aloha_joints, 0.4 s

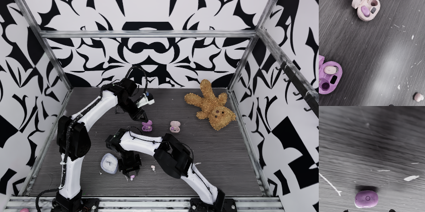R joints 63 134 108 -78 -15 43, 138 64 33, -36 -9 -93, 30 -95 -3, 35. L joints -27 123 115 -67 33 26, 375 8 159, -8 -58 -81, -82 -42 38, 25. Camera -116 -61 891, 62 -1 -78, 0 -100 1
[-0.479, 2.144, 2.010, -1.175, 0.584, 0.456, 0.27, 1.104, 2.334, 1.886, -1.363, -0.270, 0.757, 0.37]

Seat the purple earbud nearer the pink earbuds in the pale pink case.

[-0.479, 2.148, 2.010, -1.175, 0.584, 0.456, 0.26, 1.103, 2.341, 1.847, -1.291, -0.262, 0.749, 0.38]
